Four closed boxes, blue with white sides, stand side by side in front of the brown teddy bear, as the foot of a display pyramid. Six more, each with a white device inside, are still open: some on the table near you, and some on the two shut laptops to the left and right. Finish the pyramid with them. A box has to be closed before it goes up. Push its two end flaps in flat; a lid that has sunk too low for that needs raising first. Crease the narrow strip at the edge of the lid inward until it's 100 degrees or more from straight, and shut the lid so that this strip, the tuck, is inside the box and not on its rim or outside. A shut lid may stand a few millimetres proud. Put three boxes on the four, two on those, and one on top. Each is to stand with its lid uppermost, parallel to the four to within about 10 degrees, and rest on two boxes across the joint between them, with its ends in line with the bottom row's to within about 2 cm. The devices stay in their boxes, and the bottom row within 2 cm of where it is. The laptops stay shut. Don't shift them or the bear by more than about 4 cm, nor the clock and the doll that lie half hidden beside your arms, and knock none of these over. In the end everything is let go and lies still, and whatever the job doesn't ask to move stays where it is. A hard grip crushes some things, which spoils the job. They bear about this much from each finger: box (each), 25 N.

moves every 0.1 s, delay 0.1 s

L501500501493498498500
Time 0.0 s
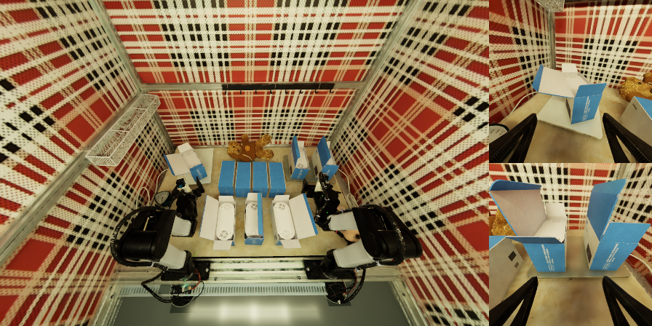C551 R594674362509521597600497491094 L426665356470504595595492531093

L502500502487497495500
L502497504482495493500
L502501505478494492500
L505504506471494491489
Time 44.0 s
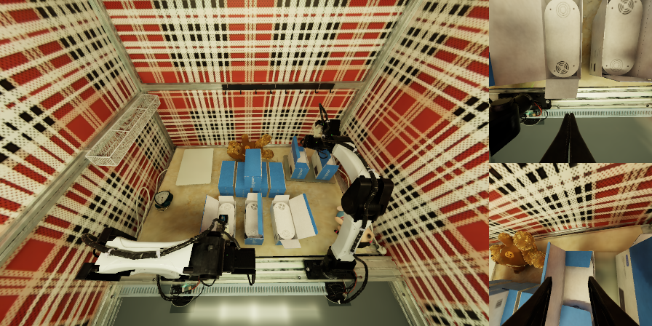C551 R586648407480568571595530499053 L483657275500596528600500500000

R496483488497504505500
R496482488498504505500
R497484490499503504500
R498485492500503502500
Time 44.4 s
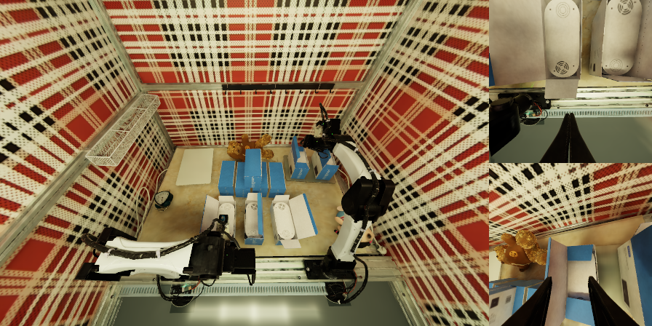C551 R585647404479570568594534494053 L483657275500596528600500500000

R499486495
R499487496
R500486496
R500486497
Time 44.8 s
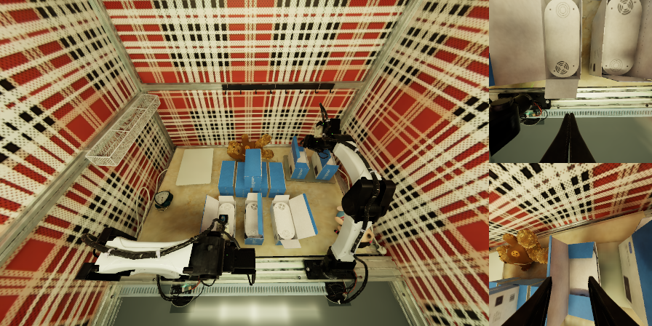C551 R585647404479570568593535492053 L483657275500596528600500500000

R500487498
R500490499
R500495500
hold
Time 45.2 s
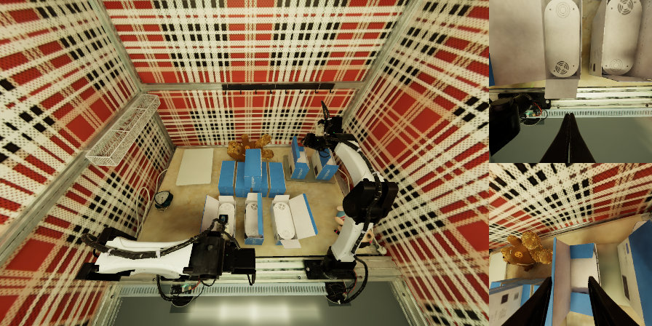C551 R585643403480569570593535493053 L483657275500596528600500500000

R500502500
R500503500
R500502501
R500502501
R500502501
R500502501
R500502501
R500502501
R500502501
R489507510
R478512518
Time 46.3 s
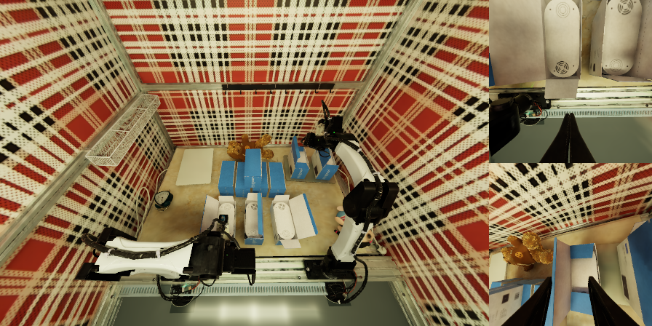C551 R585642403480569570593535493053 L483657275500596528600500500000

R469514526
R467519528
R476529525497501500500
R485536519496502499500
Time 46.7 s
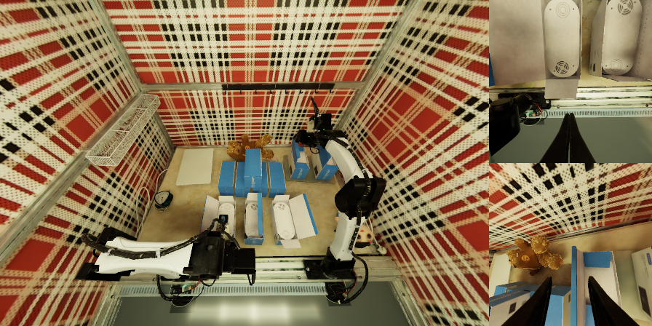C551 R573643411478567571593535496053 L483657275500596528600500500000

R496538513496503500500
R501535512498502500500
R504533509499502502500
R506534506500501503500
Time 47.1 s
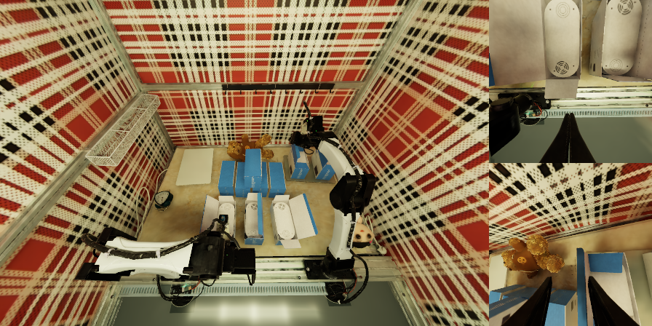C551 R571650413478569569593535494053 L483657275500596528600500500000

R505535505500501505500
R503532505501500507500
R502520506502500507500
R503513506503500505500
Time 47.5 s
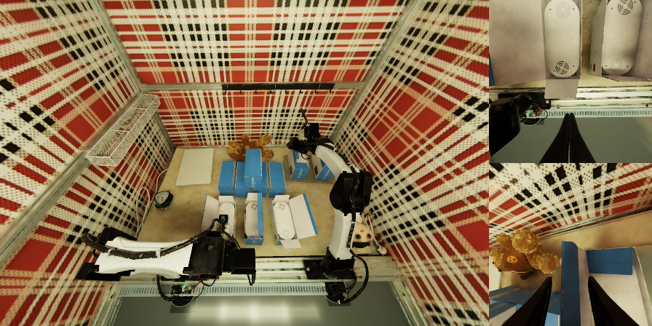C551 R571659413476569569592538493053 L483657275500596528600500500000

R506502502501500502495
R509490499500500501495
R515491497498500493494
R520493495497500486500
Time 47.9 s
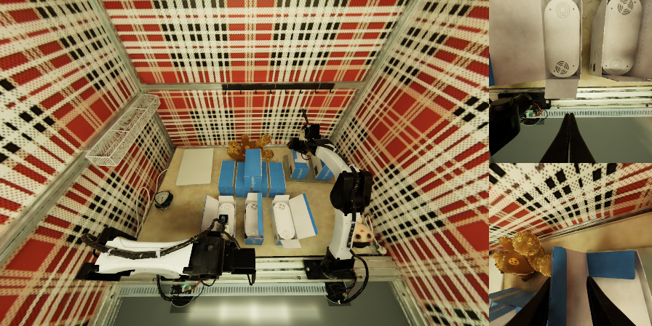C551 R572658414476568569592539493048 L483657275500596528600500500000

R524502492496500479500
R526512489493500475500
R528514488492500473500
R528511489493500473500
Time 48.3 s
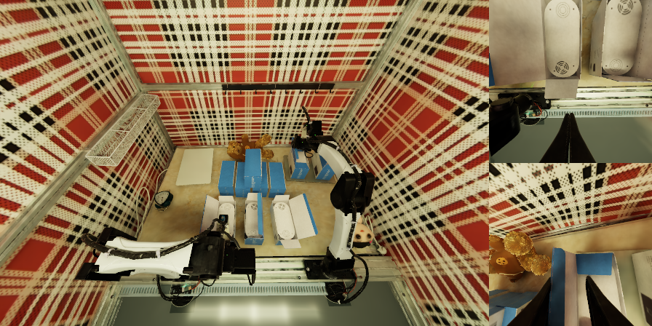C551 R578656412490573568598521492047 L483657275500596528600500500000

R521510491494500478500
R517511491496500485494
R514508492498500491494
R515506493499500494500
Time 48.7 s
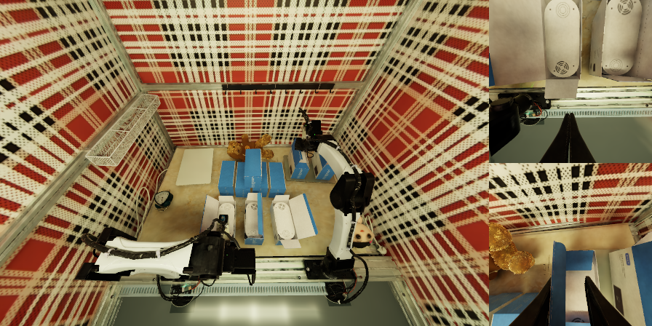C551 R582658411501576565600505492041 L483657275500596528600500500000

R515501493501500496500
R514494495503500497500
R515490495505500497500
R515490497504501498500
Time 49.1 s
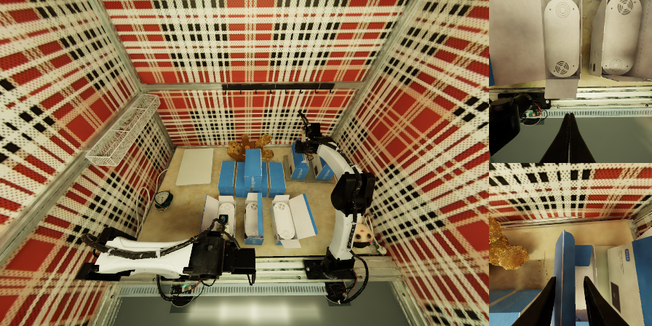C551 R583660408503576564600502494041 L483657275500596528600500500000

R513493498504501498500
R510494500503501498500
R508496499
R508496499
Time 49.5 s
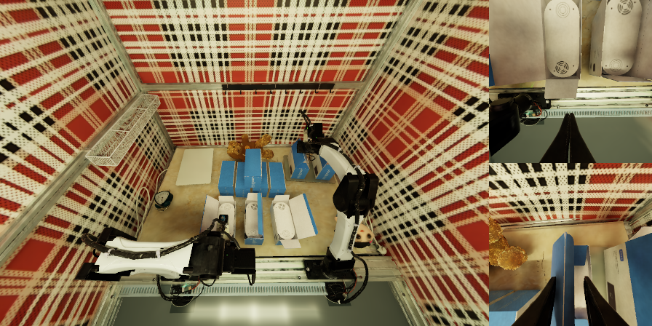C551 R585659408503575566600502493041 L483657275500596528600500500000

R507496499
R507496500
R506496500
R503498500
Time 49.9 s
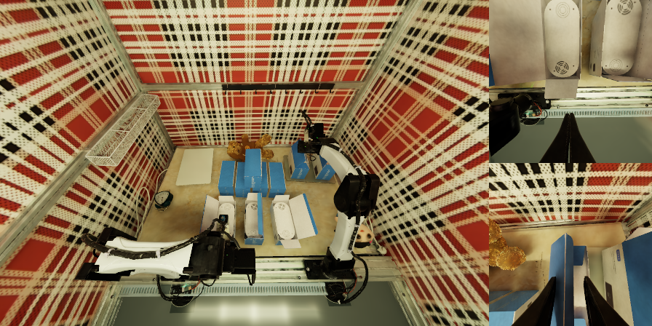C551 R586658408504574567600501493041 L483657275500596528600500500000

hold
hold
R499502500
hold
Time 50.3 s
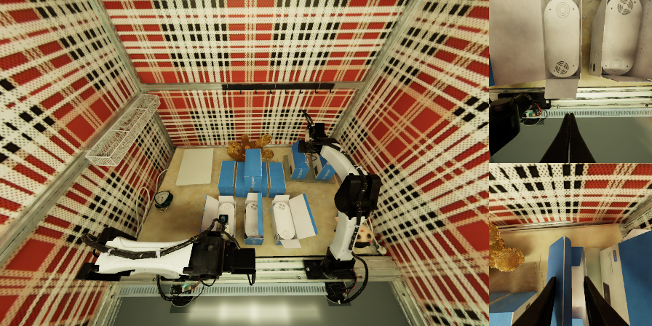C551 R587658408505574567600500492041 L483657275500596528600500500000

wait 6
R506514498494500501490
R514526496488500502490
R514533496488500502478
R512539497490500502483
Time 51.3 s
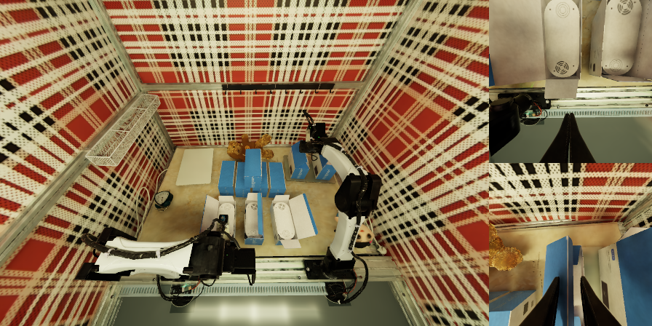C551 R590659408506576565600500491024 L483657275500596528600500500000

R504542495491499501491
R498541495493498502500
R497538498495498502500
R498536500497499502500
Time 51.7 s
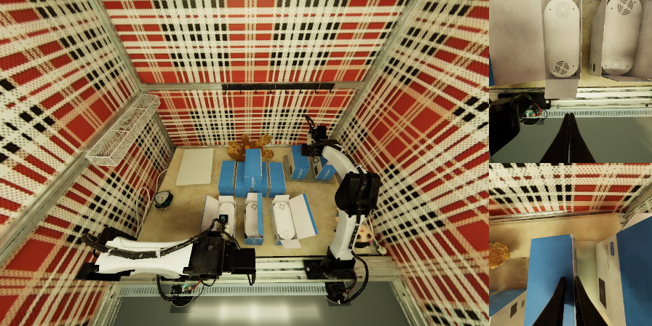C551 R592667405506580560600499491015 L483657275500596528600500500000

R498530502
R498525503
R497509498497499502500
R497493494495499502500
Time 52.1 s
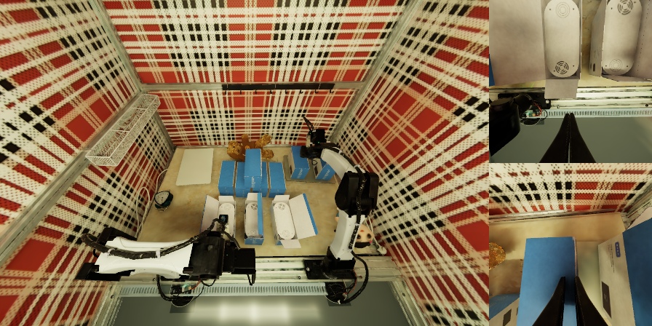C551 R592669407506578562600500491015 L483657275500596528600500500000

R496478492495499502500
R496463493496499502500
R492478494496499502526
R488500492494499502526
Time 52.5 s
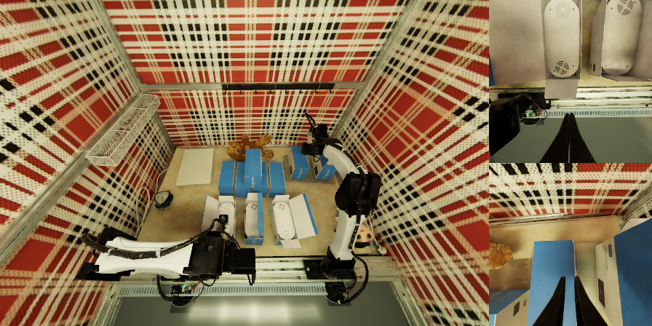C551 R592658407506577563600500491026 L483657275500596528600500500000

R489516490492499502515
R489520491492499502527
R487522493493499503527
R486524495494499503515
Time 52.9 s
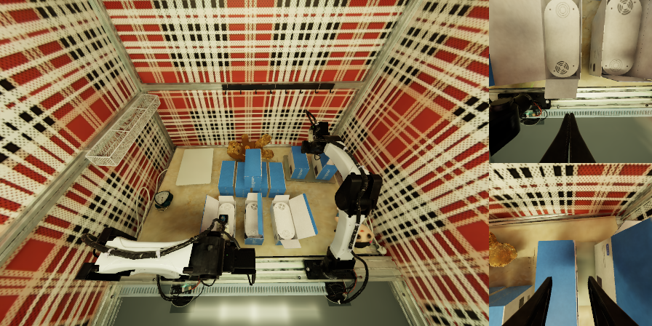C551 R591659405506579561600500491067 L483657275500596528600500500000

R487525495494500503500
R489522497495500502500
R488517498496500502526
R487515499496500503526
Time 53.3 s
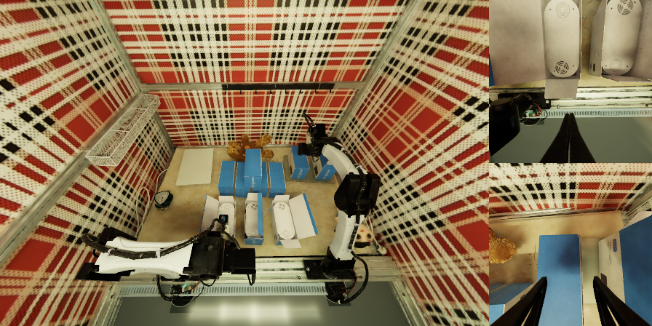C551 R589662404505581558600500492079 L483657275500596528600500500000

R486516498495500503514
R488515498495500502500
R490515498495500502500
R493515498495500502500
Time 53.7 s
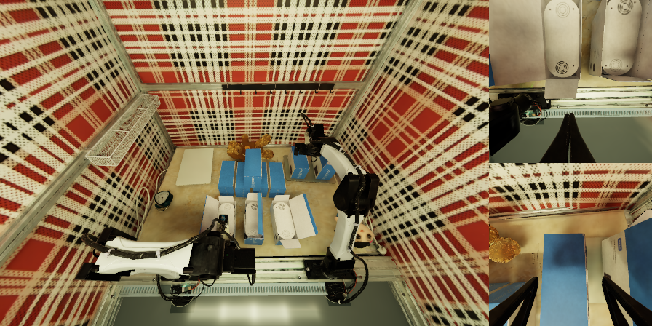C551 R587663404504581558600501492093 L483657275500596528600500500000

R494515499495500502500
R495515499496500501500
R495514499496500501500
R495513500496500501500
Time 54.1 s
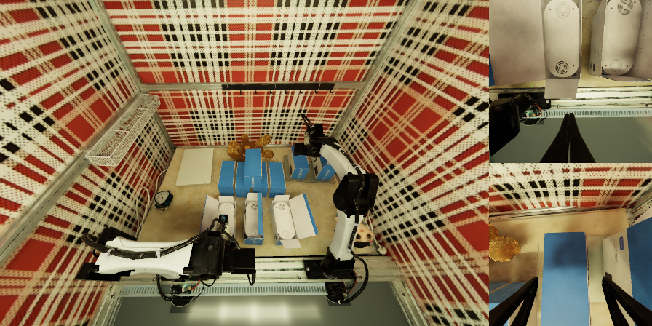C551 R586664404504582557600501491093 L483657275500596528600500500000

R496510500497500501500
R497505500
hold
R500497500
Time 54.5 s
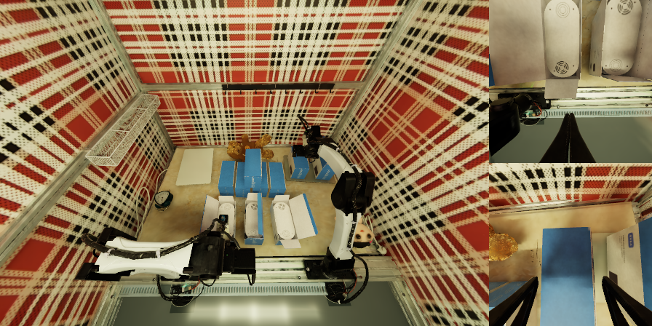C551 R585667403503584554600502491093 L483657275500596528600500500000

R500497500
R500497500
R500497500
R500497500
R500497500
R500497500
R500497500
R500497500
R498499500
R495500500500499500500
R495515501497499500500
R496531501494499500500
R499531501494500500500
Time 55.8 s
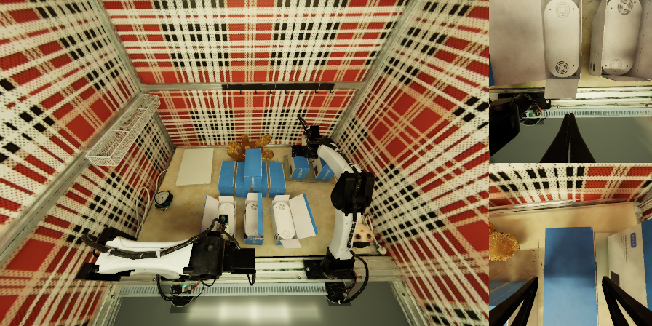C551 R584667403503584554600502492093 L483657275500596528600500500000

R501543500491500499500
R501548499490500499500
R501533499493500500495
R500517500497500500495
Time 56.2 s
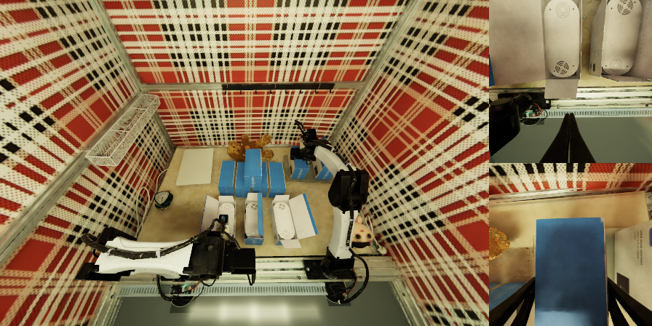C551 R584677403503588548600501492091 L483657275500596528600500500000

R500505500499500500493
R500503500500500500493
R501504497498500500493
R501505495497500500493
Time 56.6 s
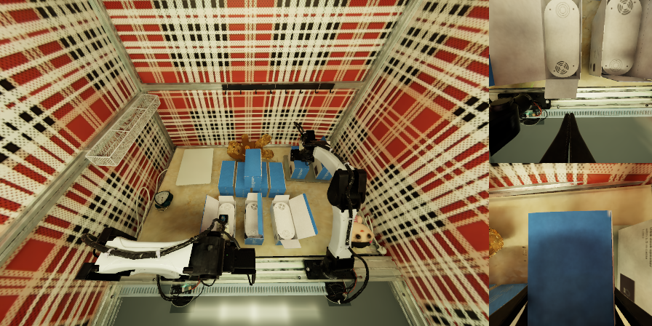C551 R584678403504588547600500492082 L483657275500596528600500500000

R501491490496500500493
R501477485494500500495
R501461482495500500495
R501447483498500500506
